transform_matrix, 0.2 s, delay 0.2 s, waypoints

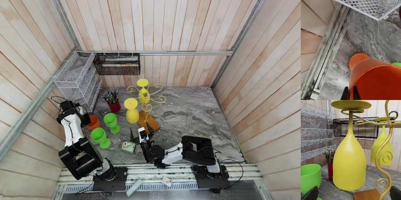R 210 128 223, 91 37 17, 37 -93 2, 91. L 274 484 166, 37 16 -92, 39 -92 0, 5. Camera -124 66 882, 63 -1 -78, -2 -100 0
right matrix: -0.167 0.370 0.914 0.210 -0.049 -0.929 0.367 0.128 0.985 0.017 0.173 0.223; gripper: 0.091
left matrix: 0.841 0.395 0.370 0.274 0.362 -0.919 0.156 0.484 0.402 0.003 -0.916 0.166; gripper: 0.005

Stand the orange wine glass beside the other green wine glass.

right matrix: -0.169 0.370 0.913 0.210 -0.042 -0.929 0.369 0.127 0.985 0.025 0.173 0.223; gripper: 0.092
left matrix: 0.843 0.409 0.349 0.273 0.377 -0.912 0.161 0.485 0.384 -0.004 -0.923 0.156; gripper: 0.002
